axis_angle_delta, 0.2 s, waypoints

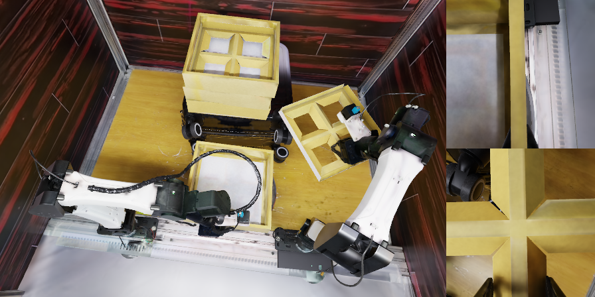R 239 -352 278, 48 23 -85, 45 -89 1, 45. L 10 -35 158, -3 -56 -83, -100 5 1, 8. Camera -132 -25 914, 46 3 -89, 8 -100 1

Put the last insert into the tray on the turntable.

right gripper: 4.1
left position: 0.0 0.0 0.0; rotation: 0.01 -0.63 0.78 0.1; gripper: 3.2
